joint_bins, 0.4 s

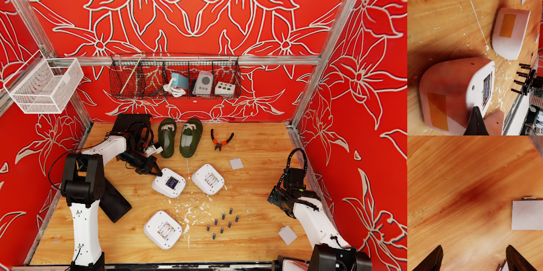R joints -8 69 37 -35 5 24, 251 -359 71, 36 -15 -92, -54 -84 -7, 71. L joints -6 127 96 -65 45 18, 386 144 66, -14 -70 -70, -30 -64 71, 0. Camera -110 -45 873, 67 0 -75, 0 -100 0

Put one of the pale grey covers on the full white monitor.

79 128 122 144 116 84 194 128 128 128 128 128 128 0
